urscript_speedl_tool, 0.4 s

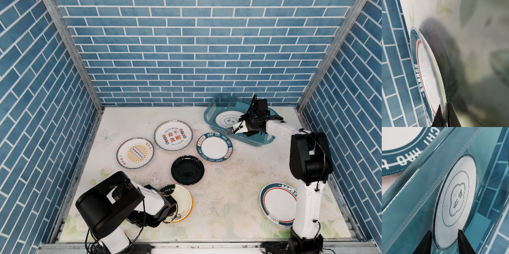R 254 801 682, -26 76 59, -30 -64 70, 31. L -265 855 282, -77 54 33, 50 84 -21, 5. Camera 878, 0 77 64, 100 0 0

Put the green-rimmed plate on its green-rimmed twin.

speedl(in_tool([0.004, 0.008, -0.123, 0.01, 0.00, 0.00]), a=5) # right
rq_move(169) # right
speedl(in_tool([0.061, -0.084, -0.094, -0.05, 0.35, 0.23]), a=5) # left
rq_move(255) # left
